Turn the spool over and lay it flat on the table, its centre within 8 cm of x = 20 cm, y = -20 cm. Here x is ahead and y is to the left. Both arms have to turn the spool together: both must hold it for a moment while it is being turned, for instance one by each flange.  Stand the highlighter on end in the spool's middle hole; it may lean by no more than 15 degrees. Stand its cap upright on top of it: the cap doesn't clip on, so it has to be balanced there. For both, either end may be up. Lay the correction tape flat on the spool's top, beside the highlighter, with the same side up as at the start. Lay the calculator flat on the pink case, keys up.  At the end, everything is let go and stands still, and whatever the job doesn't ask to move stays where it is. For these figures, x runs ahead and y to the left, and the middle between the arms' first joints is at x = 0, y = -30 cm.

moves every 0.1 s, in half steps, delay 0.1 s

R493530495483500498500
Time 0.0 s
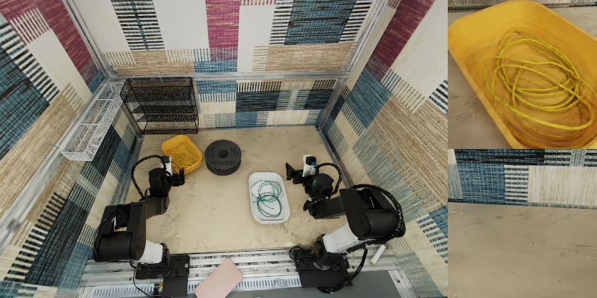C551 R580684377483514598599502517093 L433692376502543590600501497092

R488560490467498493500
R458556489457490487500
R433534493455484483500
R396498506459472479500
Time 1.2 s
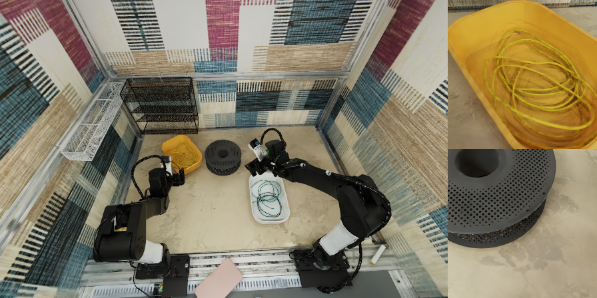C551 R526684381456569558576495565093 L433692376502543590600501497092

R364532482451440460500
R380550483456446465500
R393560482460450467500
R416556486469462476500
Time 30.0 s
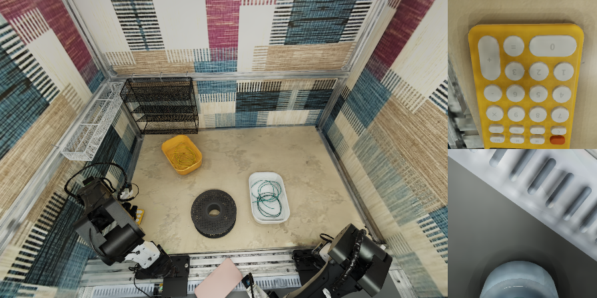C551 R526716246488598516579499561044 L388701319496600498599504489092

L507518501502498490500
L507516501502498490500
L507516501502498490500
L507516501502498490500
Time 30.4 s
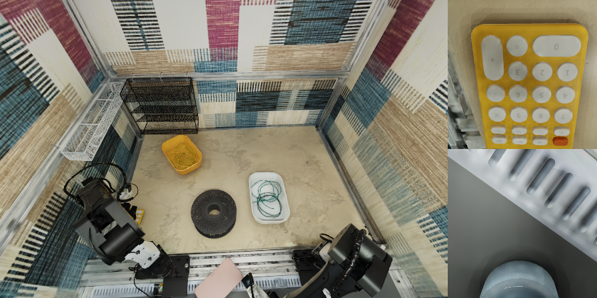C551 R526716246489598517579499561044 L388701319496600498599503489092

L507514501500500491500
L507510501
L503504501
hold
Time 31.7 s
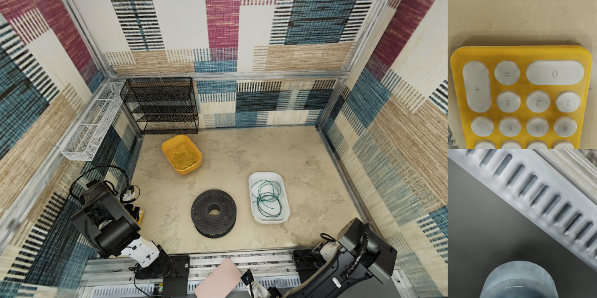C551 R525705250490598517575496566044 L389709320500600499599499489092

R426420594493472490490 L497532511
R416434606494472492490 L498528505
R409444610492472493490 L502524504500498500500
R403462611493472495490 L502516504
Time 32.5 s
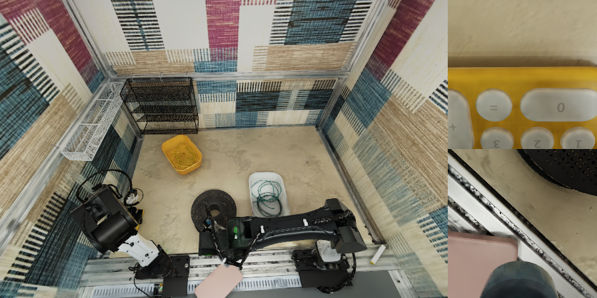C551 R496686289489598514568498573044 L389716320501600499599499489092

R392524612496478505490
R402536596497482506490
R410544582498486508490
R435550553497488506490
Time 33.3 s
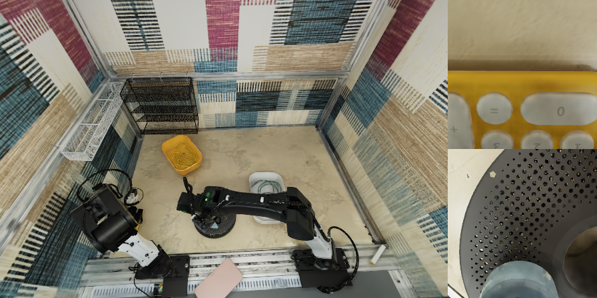C551 R477694313486598515562497578044 L389716321501600499600499490092

R487544498494496501490
R489540497493498499490
R487532498494498501490
R487530500494498501490
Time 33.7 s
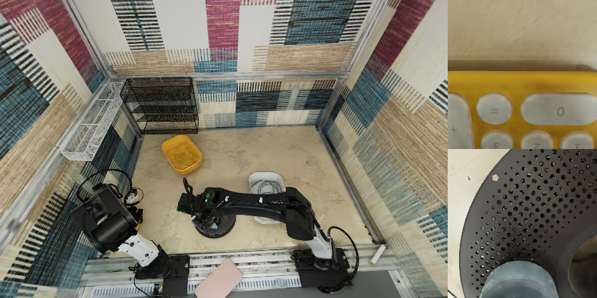C551 R476695313486598515562497579044 L389716321501600499600499490092

R487530500494498501490
R487530500494498501490
R487530500494498501490
R488526499494498501490
R493516499
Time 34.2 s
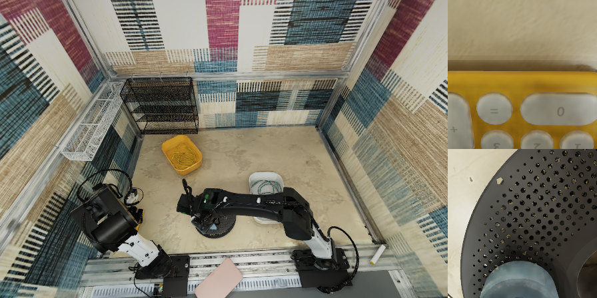C551 R475698313486598513561498579044 L389716321501600499600499490092

R496504502
hold
hold
hold
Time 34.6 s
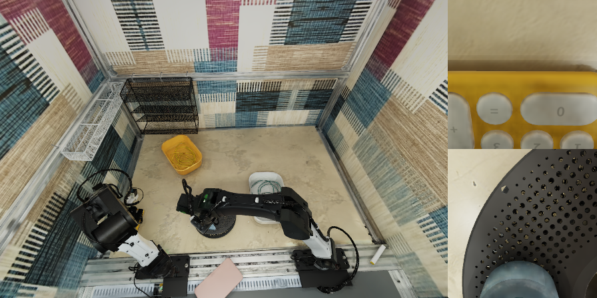C551 R474699313485598512561500579044 L389716321501600499600499490092

hold
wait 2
R502502499500500500521 L500500500498502501478
R502502499500500500521 L500500500498502501478
R502502499500500500515 L500500500500500500487
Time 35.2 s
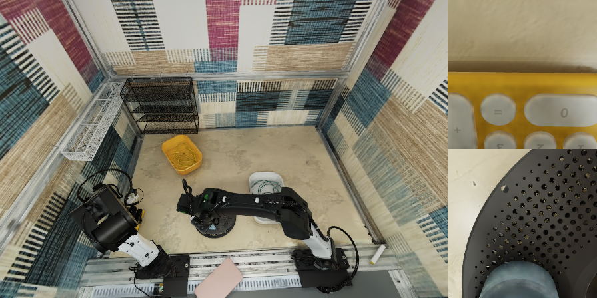C551 R475699313485598511561500579056 L390716321501600499599499490083

R498496501 L499500498498500501488
R498494501 L498500496498500501488
R498494501
R502494499500500500500 L500500496
R506492499501500497500 L503500494497500499490
R515478494 L510490488495498496490
R522464490500502496500 L514480484492498493490
R536442478 L524458494493496495490
R547418470 L531440506494494497490
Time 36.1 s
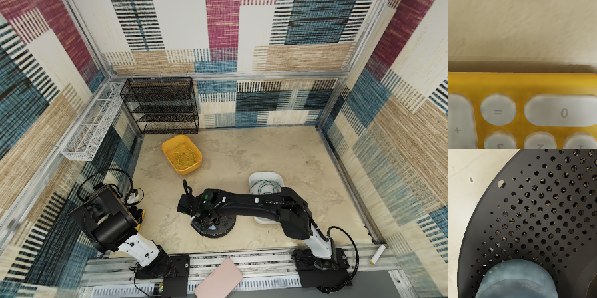C551 R476700313487599511561499579064 L390715320502600497599498490083

R552402474501502502500 L558424528497498499490
R553396476504498507500 L582418542497500499490
R564420509504502503500 L611416550496504500490
R573448538 L623418548495506498490
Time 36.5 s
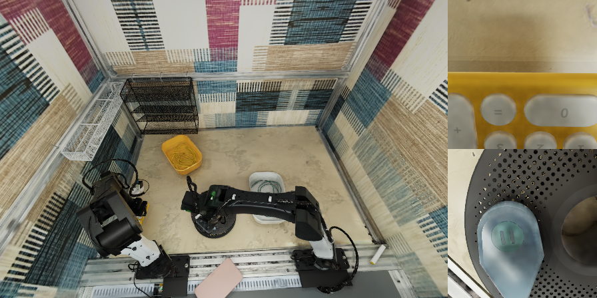C551 R482689310486598511561500579064 L399705327501600497599498485083

R590470574503510494500 L634422539496506500490
R607478602502514490500 L639424530496504502490
R621474608501516493495 L647436516498504501490
R626466605502516495495 L649444507501504502490
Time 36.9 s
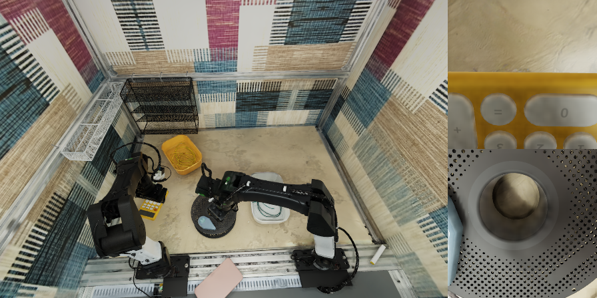C551 R495686323490599512567498574063 L422694338500600496596499472083

R637466590502514495495 L650460488501504502490
R639468582500514496500 L652470475503504501490
R648474568499514494500 L648478455503504501490
R652476559498514492500 L643482441503504501490
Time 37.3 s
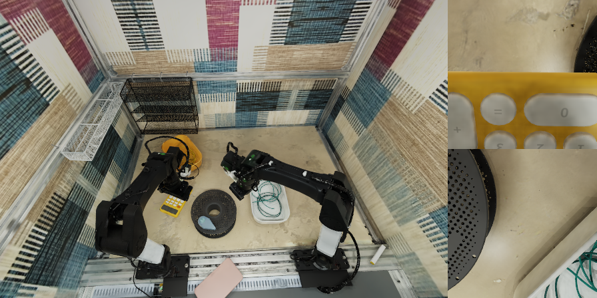C551 R517684342495599514576495564057 L449690337500600497592499460083

R656480546496514493500 L634484424503504501490
R658480536496514493500 L626488410503502501490
R662484520495516496493 L612490392503502501490
R663484508495516496493 L601492380503502501490
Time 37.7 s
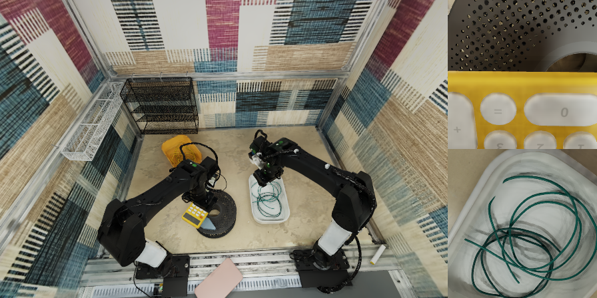C551 R543682352500599513585493553056 L474689325500600497585499448083

R662486488494516497495 L581494368503504501490
R658486477494514497500 L569496361501504502490
R655488455492514498500 L554504355502506499490
R652490441490516498500 L549508354503506494490
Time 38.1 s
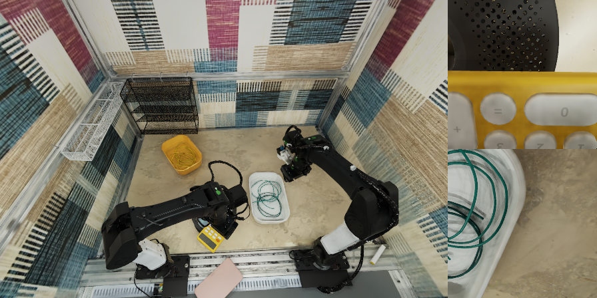C551 R571682354504599510592492539050 L492688302500600498577499437083

R645492423488516499495 L530528357503508494490
R635494409489516501495 L520542364502510492490
R622496394489516501495 L501554391503508496490
R612496383490518503500 L489556411504508498490
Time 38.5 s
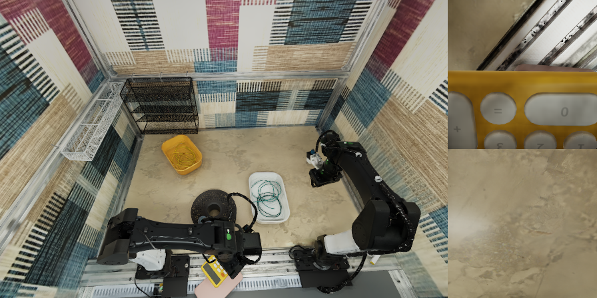C551 R598681344506600506597492523044 L496693277500600498567499426083

R600498374491518505500 L484544445503504501490
R592500367490520507500 L485532467504502503490
R587504365494522506500 L492518489
R583506367496524505500 L495514498
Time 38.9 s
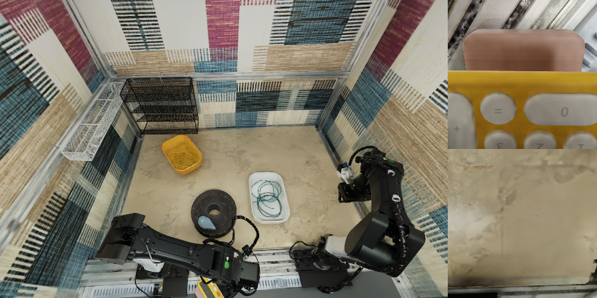C551 R619682325507600503600493503043 L494699266499600499562499422083

R583524372499528503500 L493510504
R583538376503530501500 L493510504
R565560388503528501500 L491510505
R553574399502524504500 L491510505
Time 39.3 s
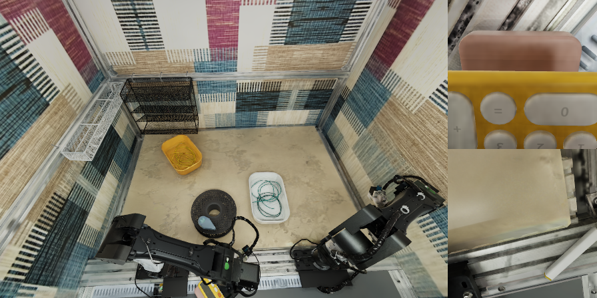C551 R634686302506600499597494477043 L494699266500600499563499422083

R529572423502518508500 L491508505
R517562439503516510500 L495504503
R506538465503508505500
R498520483505504504500
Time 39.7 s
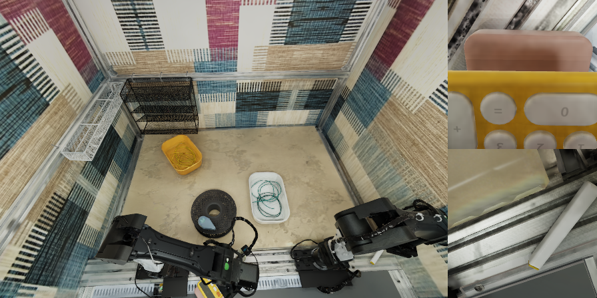C551 R639697287502600498592498462043 L493700266499600500564501423083

R495508498
R492504502
R488504504503498505500
R487502505501498506500
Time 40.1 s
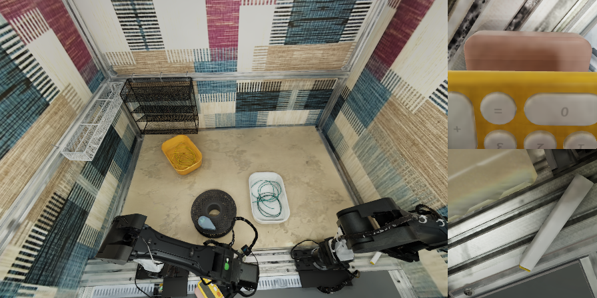C551 R641699286503600499592497461043 L494700266499600500564501423083

R486502503501498506500
R486502503501498506500
R486502503501498506500
R488502502501500506500
R490502503
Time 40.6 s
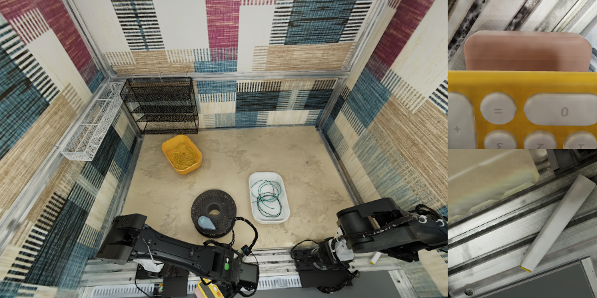C551 R640699286502600499592498461043 L494700266499600500564501423083

R492500502
R496500502
hold
hold
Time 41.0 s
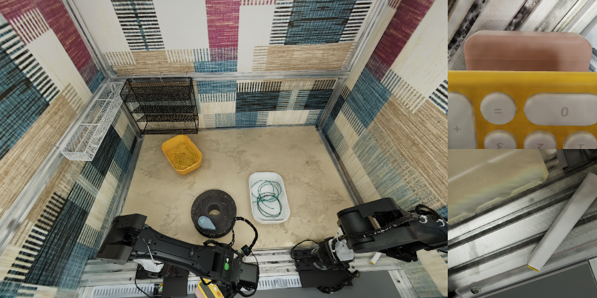C551 R639699286500600499592500461043 L494700266499600500564501423083

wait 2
R515502508512506489500 L509506495499500494490
R528504514524510481500 L518514491497502490490
R532512510534522470500 L514530488498502492490
R535512502542532459500 L510540485499504494490
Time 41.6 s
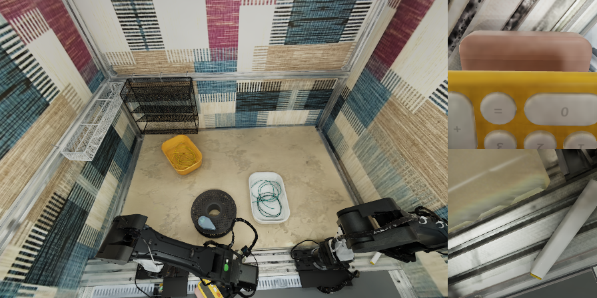C551 R639701287501600505591501458043 L494702266500600500563500423083

R536512495546538455500 L505544488
R539510493547540452500 L504542491499502498490
R542510489544542451500 L507532496499500498490
R540512485541542453500 L505524497500498500490
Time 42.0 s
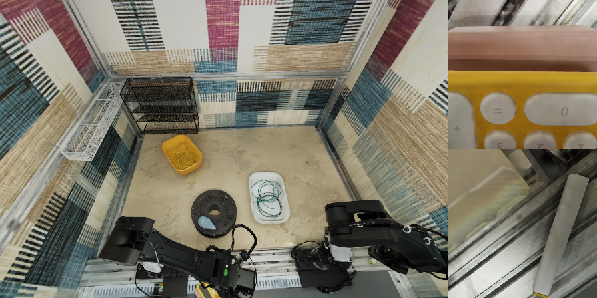C551 R638706284519595523579500439043 L492709265499600500561501421083

R532516483531534461500 L506514499
R528518480521528468500 L504508500
R529514487511516474500 L503504501
R531512490505508479500
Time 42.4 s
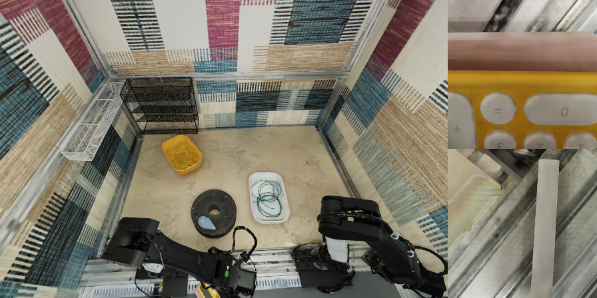C551 R638712281534588532565502424043 L493711264499600500561501421083

R528512497502502483500
R520514496502502487500
R517510498502502490500
R516504496502502492500
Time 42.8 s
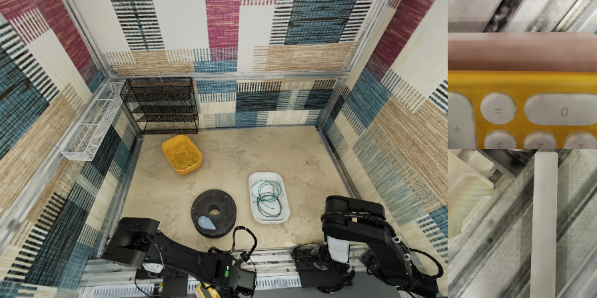C551 R638716282537587533564503423043 L493711264499600500561501421083

R518498495502502490500
R516494496500502491500
R516494496500502491500
R516492496500502491500
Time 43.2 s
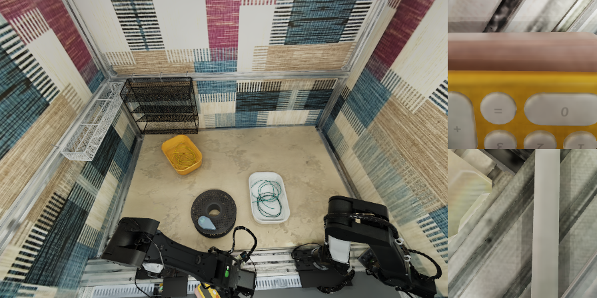C551 R638717282537587534563503423043 L493711264499600500561501421083

R516492496500502491500
R516492496500500491500
R514492497500500491500
R511494499501500493500
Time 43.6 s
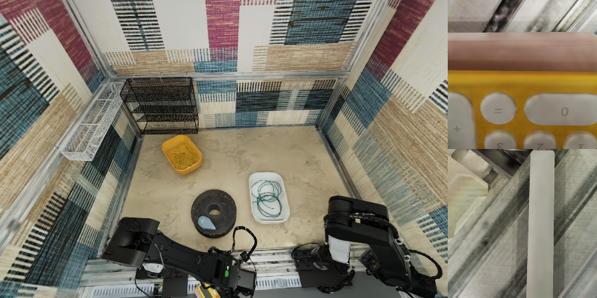C551 R639716281538586533563502422043 L493711264499600500562501421083

R506496499
R504498498
hold
hold
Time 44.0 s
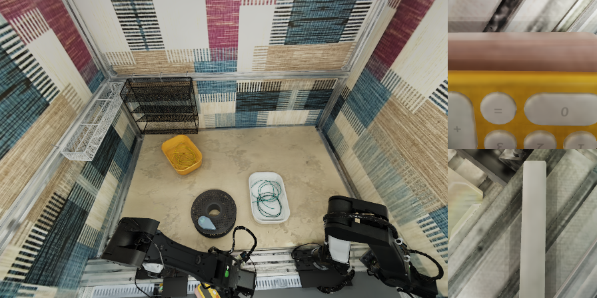C551 R640716281541585534563501422043 L493711264499600500562500421083

hold
hold
R498500501498500501466 L500500500500500500514
R498500501498500501466 L500500500500500500510
R498500501498500501483 L500500500500502500508
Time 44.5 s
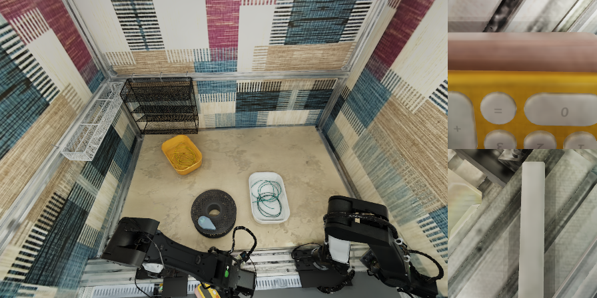C551 R640716281541585534563500422020 L492712264499600500562500422088

L506496499
R497502499 L506494499
R497502499 L508494498
R497502499499500503505 L506494499
L506494499
L506494499
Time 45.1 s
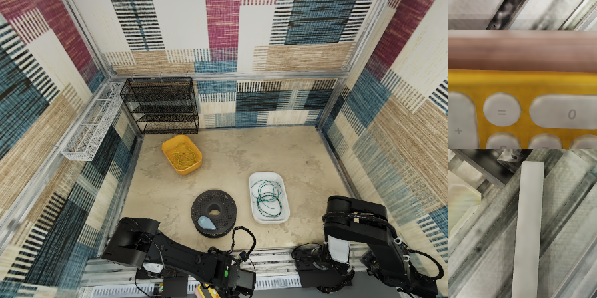C551 R640715281541585533563500422014 L492712264499600500562501422092

L506496499
L504496498
hold
hold
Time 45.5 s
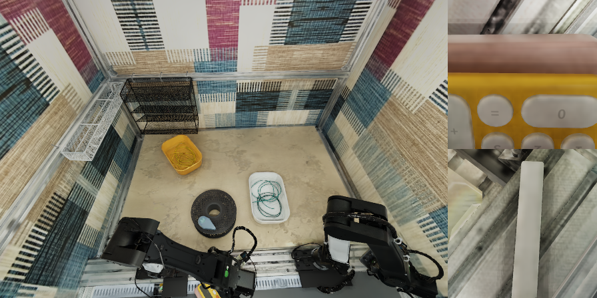C551 R640716281541585533563501422014 L493711264500600500561500421092

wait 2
R483496507504498507500 L490494503500498504500
R467490515506496515500 L484488504502498508500
R467466522505490513500 L480474504503498510500
R473442526502482508500 L480460504503500510500
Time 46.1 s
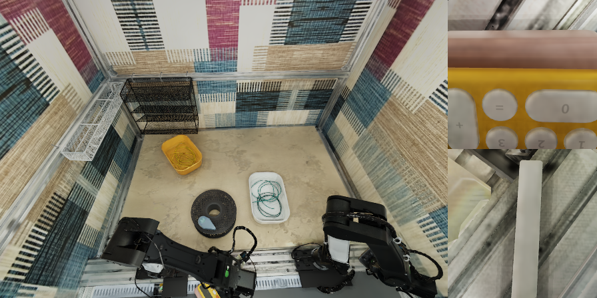C551 R638715282537586535563504422014 L492710264498600500561501421092

R505430543496478502500 L484442508501500506500
R526430561496476502500 L488428511
R519452603498476510500 L496416531500494496500
R510472624500482516500 L501410554498490492500
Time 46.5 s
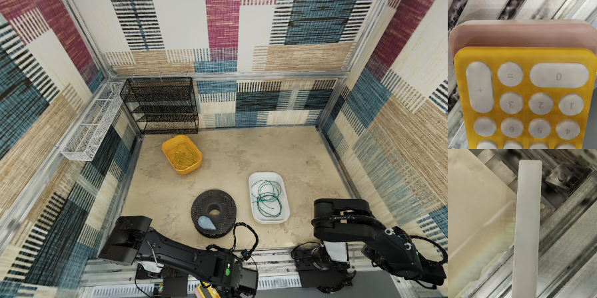C551 R638706291530587538574504433014 L492702265497600500561502421092

R505468640504488507500 L510410590500480484500
R514454640507498496500 L515410612501474477500
R540418635517510477500 L505428636505470472500
R561388635527520465500 L493446649511468469500
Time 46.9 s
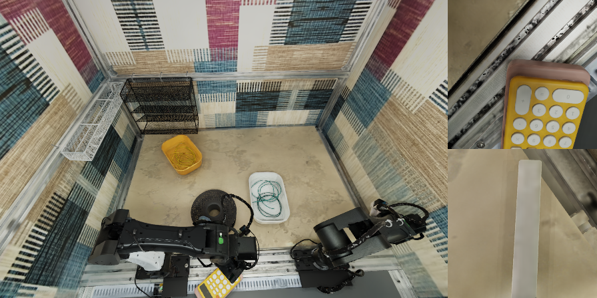C551 R634703314515590542585510448014 L496688280508600500573494432092

R548376624535526463500 L465470650515468474500
R526376613537528467500 L449484650521468475500
R473418576530518475500 L428496641525470480500
R435458544521508484500 L414502637527470483500
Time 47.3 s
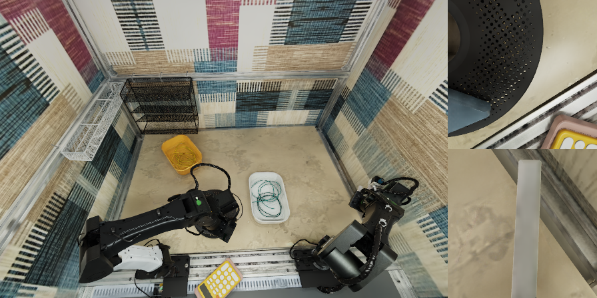C551 R634691333527582550584505446014 L488682306518598510587489452092

R418514499509500491500 L403498629534470487500
R412568463495496498500 L396496624537470489500
R427596444485496501500 L386496613541470492500
R440598439483496502500 L378494611544468497500
